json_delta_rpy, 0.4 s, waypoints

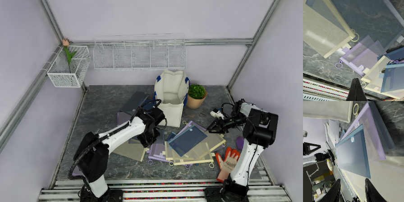R 325 -289 88, -9 84 -53, 3 -53 -85, 41. L 239 65 117, 2 -11 -99, 59 -80 10, 0. Camera -109 70 900, 63 -2 -78, -2 -100 0

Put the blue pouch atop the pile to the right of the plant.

{"right": {"position": {"x": 0.2, "y": -0.1, "z": 0.1}, "rotation": {"roll": 0.0, "pitch": -0.1, "yaw": 0.0}}, "left": {"position": {"x": -6.1, "y": -112.9, "z": -16.5}, "rotation": {"roll": 8.3, "pitch": -7.4, "yaw": -0.5}}}
